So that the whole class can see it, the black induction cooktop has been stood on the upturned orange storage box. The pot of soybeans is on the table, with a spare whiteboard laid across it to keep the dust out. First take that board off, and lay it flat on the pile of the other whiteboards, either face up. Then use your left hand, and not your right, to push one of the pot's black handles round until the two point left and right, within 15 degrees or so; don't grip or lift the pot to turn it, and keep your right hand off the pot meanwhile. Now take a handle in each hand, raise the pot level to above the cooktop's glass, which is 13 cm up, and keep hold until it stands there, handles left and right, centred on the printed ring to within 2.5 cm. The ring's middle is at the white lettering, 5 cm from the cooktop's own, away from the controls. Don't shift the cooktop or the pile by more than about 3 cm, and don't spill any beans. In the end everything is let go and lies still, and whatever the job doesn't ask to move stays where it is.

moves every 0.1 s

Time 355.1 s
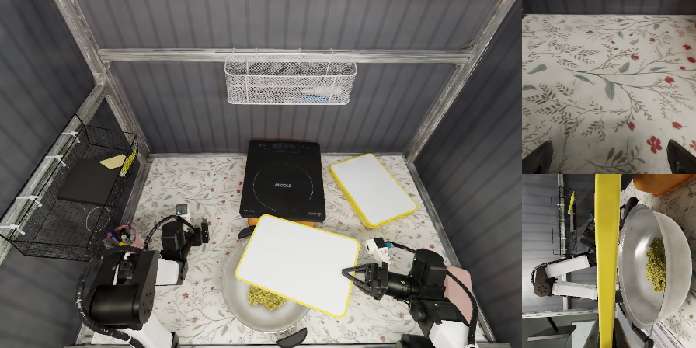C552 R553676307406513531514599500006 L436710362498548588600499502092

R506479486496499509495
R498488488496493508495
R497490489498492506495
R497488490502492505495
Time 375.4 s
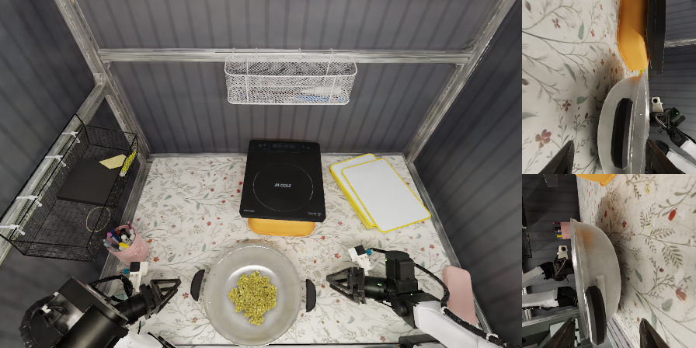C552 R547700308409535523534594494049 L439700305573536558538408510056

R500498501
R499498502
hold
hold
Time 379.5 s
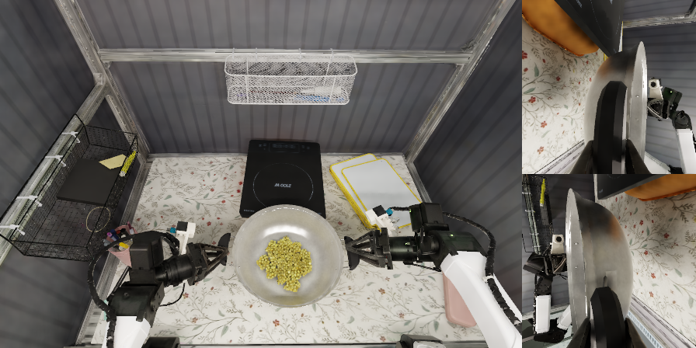C552 R553664318410540516540592497024 L476666315582535545533406511023

R498484494502497505490 L497479512513497502490
R498484494503497505490 L497478512513497502490
R497485495502497505490 L496479512513497502490
R497488496501498505490 L496482512511497502490
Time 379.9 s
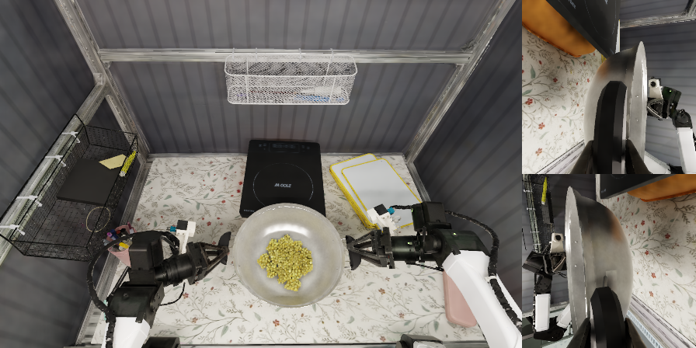C552 R554662317410540516540592499024 L477664315582533546533406508023

R497491495500498505490 L496485511510497502490
R497494495499498505490 L497489509508498501490
R497496495498499504490 L497492508506498501490
R497497496498499503490 L497495506504498501490
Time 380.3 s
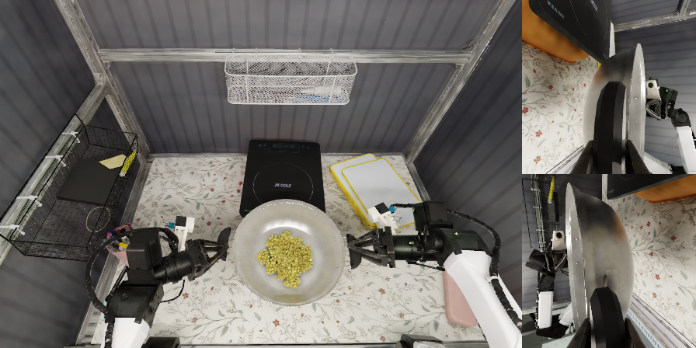C552 R554660317408537516538593501024 L477661317582531548534406502023

R498498497 L497497505503498501490
R499500498 L497499503
R499501498 L498501502
L498501502
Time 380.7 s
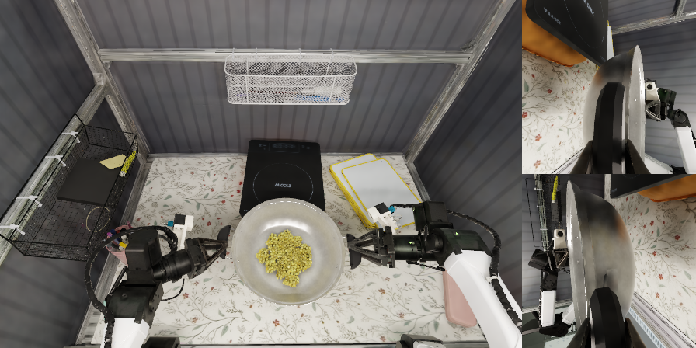C552 R553660317408535515536593501023 L476660318582530549534406500023

R500502499 L498502501
R500502499 L499502501
R500502499 L499502501
R500502499 L499502501
L499502501
R500502500 L499502501
R500502500 L499502500
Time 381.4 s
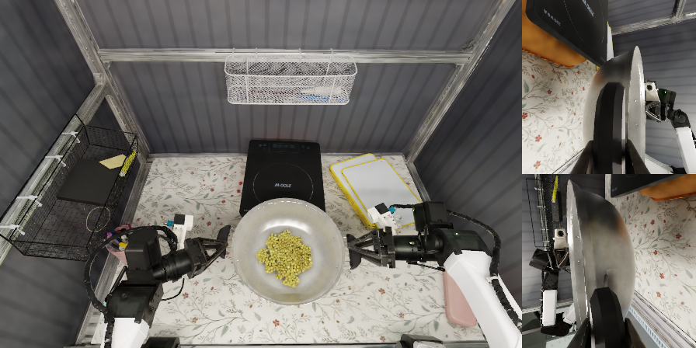C552 R553660317408535515536593501023 L476660318582529549534406500023

R500502500 L499502500
R500502500 L499502500
L499502500
L499502500
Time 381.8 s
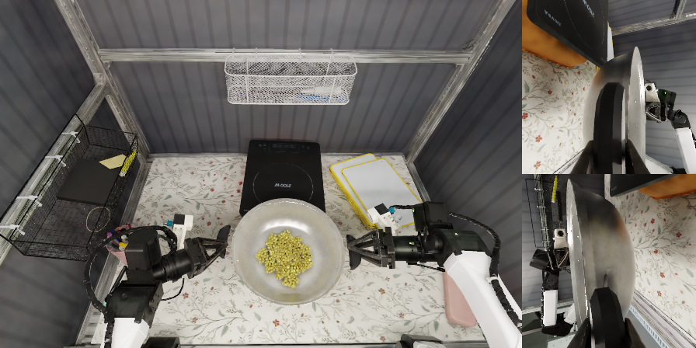C552 R553660316408535515535593500023 L476660318582530550534406500023

L500502500
hold
R501501515 L500502514
R501501529 L500502528
R501501542 L501500541
R502498550 L501497548
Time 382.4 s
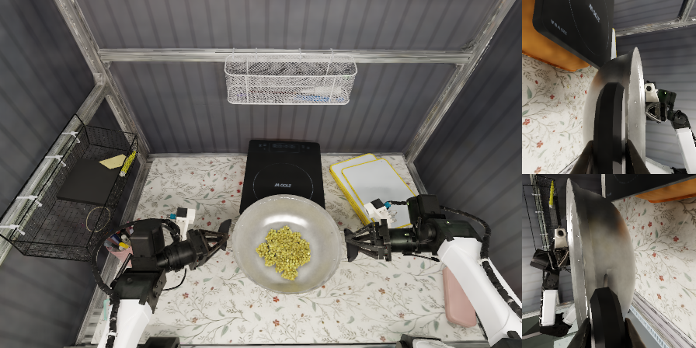C552 R553662323407536513535593495023 L476662325582532548534406504023

R502495550505500499490 L502494548504500500490
R502493550507500499490 L501493546505499500490
R502493550506500499490 L501493546504499500490
R502495550506500499490 L502495546504499500490
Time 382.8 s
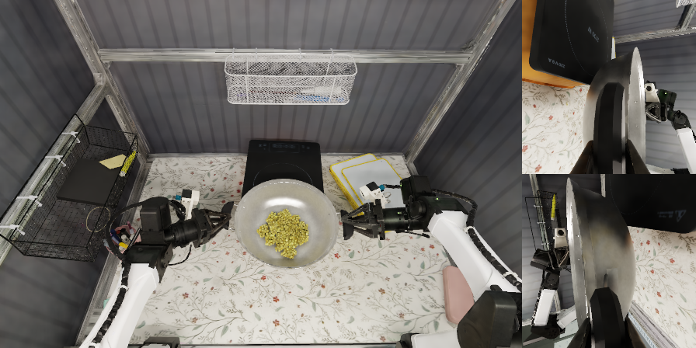C552 R553662338407536513535593495023 L476662340582531548534406503023

R502496550505500499490 L502496547503499500490
R503497550505500499490 L502496547
R503497549504500499490 L503497546
R503497549504500499490 L503497546
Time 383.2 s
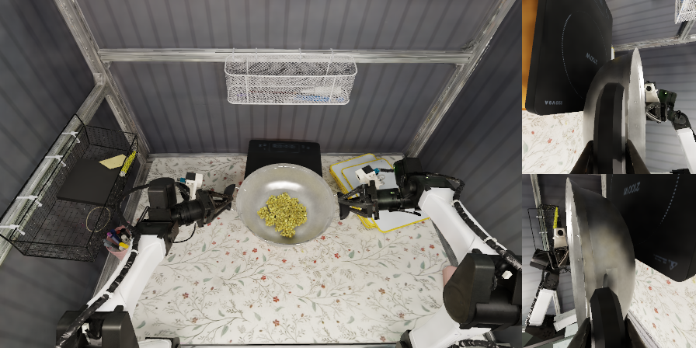C552 R553662353407535513535593497023 L476662355581531549534406502023

R503497548504500499490 L503498545
R503497547503500499490 L503499544
R503498546 L504500544
R503499546 L504501544
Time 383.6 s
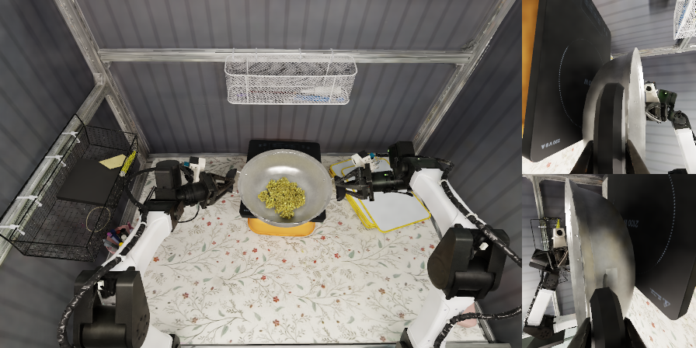C552 R553662368407535513535593498023 L477661369581530550535406501023

R504500545 L504503543
R503501544 L504504542
R504509537 L504512535
R504516531 L504519529
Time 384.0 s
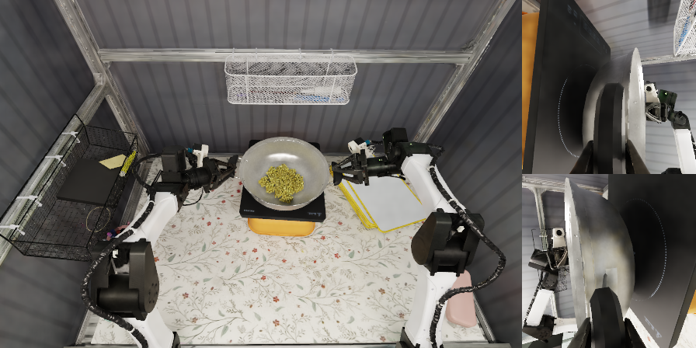C552 R553663381407535514536593500023 L477663383581530551535406499023

R504514518 L505518517497500499490
R504517511 L504521509
R504515506 L504519504
R504516505503501499490 L504520503
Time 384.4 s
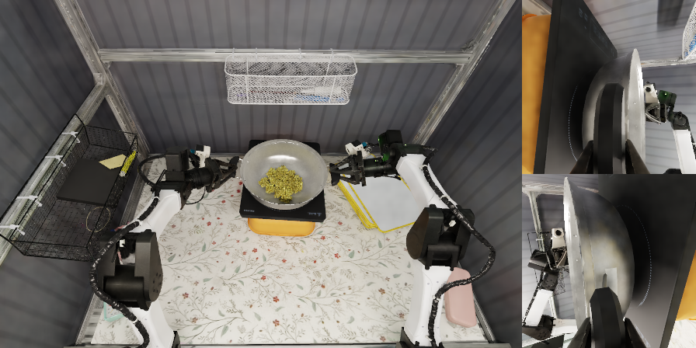C552 R553669384407536513536593497023 L477668386580531551535406501022

R504513504 L504519501
R504510504503500499490 L504517501
R504511504503501498490 L505519499
R504513503502501498490 L505522499
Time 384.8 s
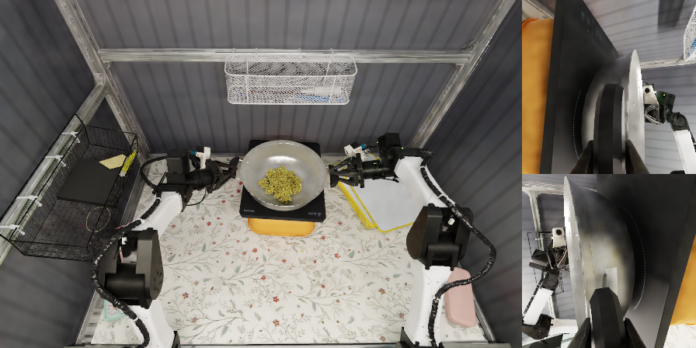C552 R553671385407534513534594499023 L477669387580529552535406499022

R504516502 L505524498497501499490
R505518503501501497490 L505527497495501499490
R505521502500501496490 L505530496494501499490
R505523503499502495490 L505532496494502500490
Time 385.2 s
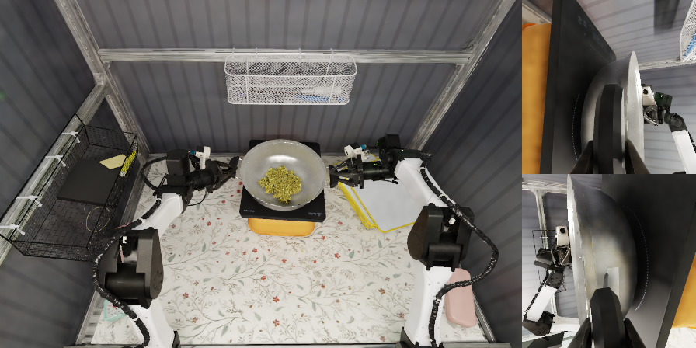C552 R553671384406530513531595501023 L477669387580527553534406496022

R505523503499502494490 L505532495493502500490
R505523503498502493490 L505532495493502500490
R505523503498502493490 L505531495493502500490
R505523503498502493490 L505531495493502501490
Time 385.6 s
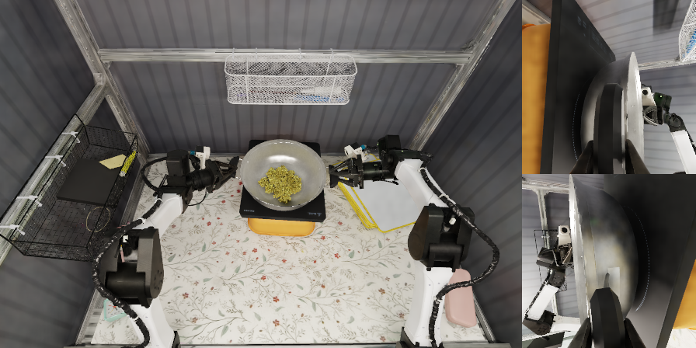C552 R553671384405530513530595501023 L476669387580526553534406496022

R505523503498502493490 L505531494492502501490
R505523503498502493490 L505531494492502501490
R505523503498502493490 L505530494493502501490
R505523503498502493490 L505528494493502501490
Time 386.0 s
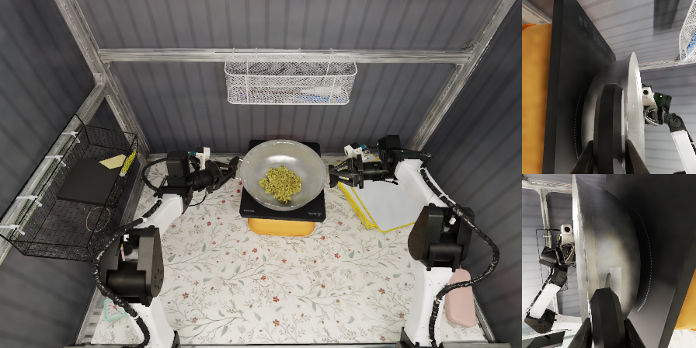C552 R553670384405529513529596502023 L476670388581526553533406496022

R505523503498502492490 L505527494493501501490
R505524503498502492490 L506526494493501502490
R506524503498502492490 L506526494493502502490
R505524503498502492490 L506526493493502502490
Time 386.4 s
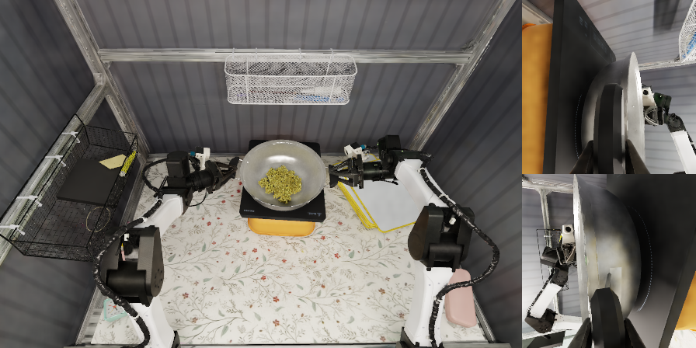C552 R553670384405528513529596502023 L476670388581526553533406496022

R506524503498502492490 L504525494493501502490
R506524503498502492490 L504525494493501502490
R506524503498502492490 L504525494493501502490
R506517504498502492540 L504518494493501502540
R506510504498502492540 L504511494493501502540
R506509504499502492540 L505509492492502501540
R504505506501502494522 L509500488493505497523
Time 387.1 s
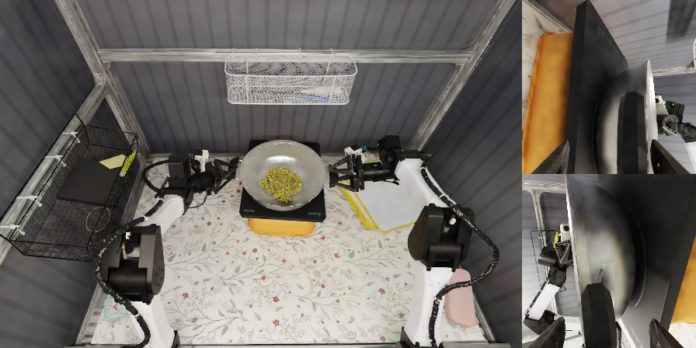C552 R553671383406532513532595498070 L474675389576531557539408500069

R504506507502501495516 L511494487494507496517
R504506507502501496506 L512492487495508495507
R503505507502501496500 L513492486495508495500
R503506507502501497500 L514490487496508494500
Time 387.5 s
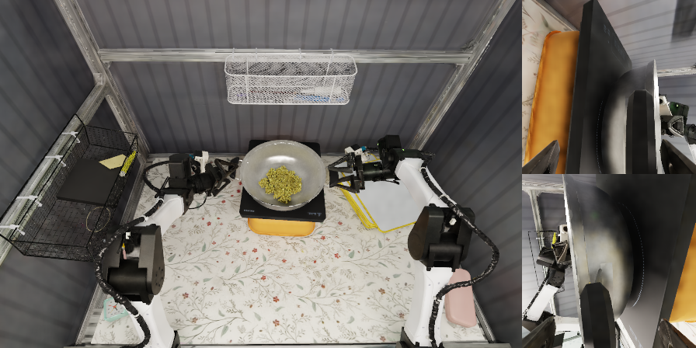C552 R554672383407534513534594498081 L474677389575533557539408502081

R503506506502501497500 L513489488496508494500
R513504505501503498500 L502487484498506494500
R523500503501505499500 L491486480499504496500
R531495501502506499500 L481486477500502497500
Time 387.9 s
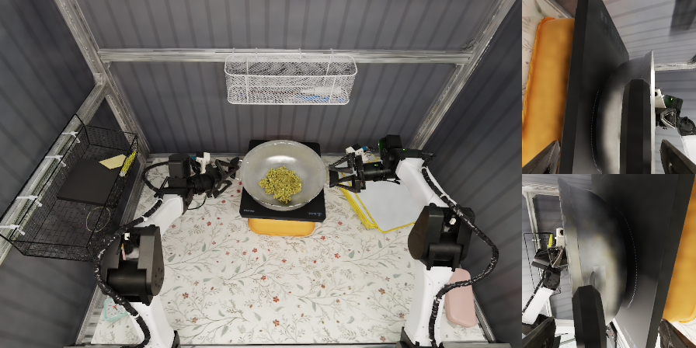C552 R556673385408536515536593498081 L474675386579532553536407503081

R535493500501507500500 L475485476
R527492497500505500500 L479488481501500499500
R522478494500504500500 L483480481
R520464492500504500500 L485472479
